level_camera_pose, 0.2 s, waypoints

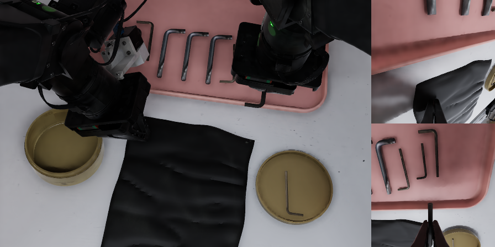R 121 635 368, -2 99 12, 98 4 -18, 4. L -41 683 319, 51 85 -10, 84 -52 -15, 0. Camera 701, 2 90 44, 100 -3 0
R530659342498599512598504482004 L490671330551585490584448485000

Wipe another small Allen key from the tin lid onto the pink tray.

R538659355501599516599501488000 L489672329548587490586451485000
